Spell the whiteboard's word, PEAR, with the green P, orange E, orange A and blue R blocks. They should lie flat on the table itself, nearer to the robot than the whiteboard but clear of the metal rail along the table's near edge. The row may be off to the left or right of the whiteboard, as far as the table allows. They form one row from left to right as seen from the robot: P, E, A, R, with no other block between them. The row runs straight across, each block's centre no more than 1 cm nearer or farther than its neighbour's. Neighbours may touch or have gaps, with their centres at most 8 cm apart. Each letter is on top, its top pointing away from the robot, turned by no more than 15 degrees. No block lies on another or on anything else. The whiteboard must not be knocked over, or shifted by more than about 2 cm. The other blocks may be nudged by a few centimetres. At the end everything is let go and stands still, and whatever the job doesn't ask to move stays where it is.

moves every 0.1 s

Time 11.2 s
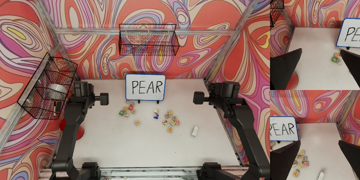C552 R596652364498559581600503500087 L444656365501565576600498501086

R495508501497497498500
R482530504489490494500
R465559504480480488500
R451582497472470483500
R444594484468463479500
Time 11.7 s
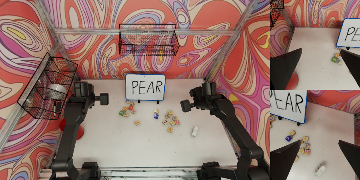C552 R581678363488582556594490534087 L444656365501565576600498501086

R445595469466459478500
R452588457467458479500
R464573453471461482500
R476554458478468486500
R488532472486480492500
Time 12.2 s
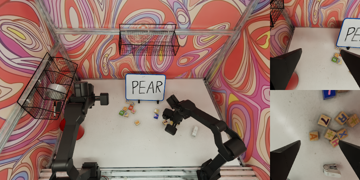C552 R562714343497600504550498586087 L444656365501565576600498501086

R496513488494492496500
R500502498
hold
hold
hold
hold
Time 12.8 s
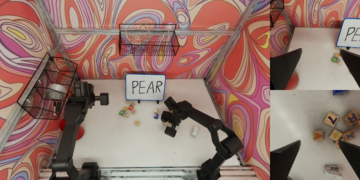C552 R562716341499600501547500588087 L444656365501565576600498501086

R499505500500500501460
R499511500500499500460
R500514499500499500472
R500513499500499500493
R500513499500500500509
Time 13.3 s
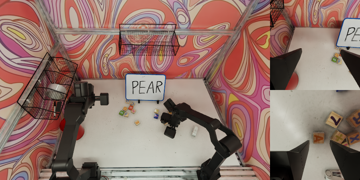C552 R561721341499600501547500588044 L444656365501565576600498501086

R499512500
R500508500
R500507500
R500508500
R500508500
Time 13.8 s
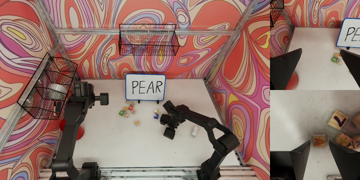C552 R561725341499600501546500589042 L444656365501565576600498501086

R500507500
R500506500
R500504500500500500478
R500502500500500500478
R500501500500500500489
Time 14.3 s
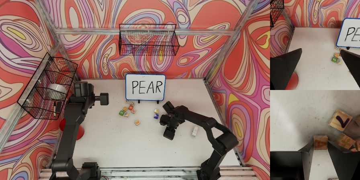C552 R561727341499600501546500589026 L444656365501565576600498501086

R500501500500500500494
R500495500500500500494
R500489499500500500494
R500485500500500500504
R500484500
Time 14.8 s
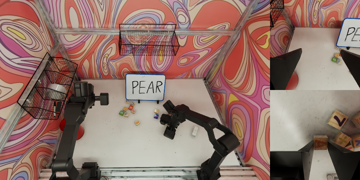C552 R561723341499600500546500589026 L444656365501565576600498501086

R500490500
R500496500
hold
hold
R490500502500496500500
R465501503501486500500
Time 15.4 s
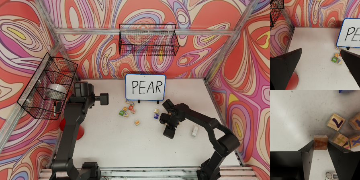C552 R558722341499600501543500590026 L444656365501565576600498501086

R436502500501474500500
R420505493500468500500
R424507486500470500500
R447506486500480500500
R477502493500492500500
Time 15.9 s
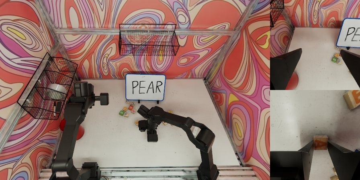C552 R527725337499600500501500600026 L444656365501565576600498501086

R496500499
hold
hold
hold
R500503500
R500506500
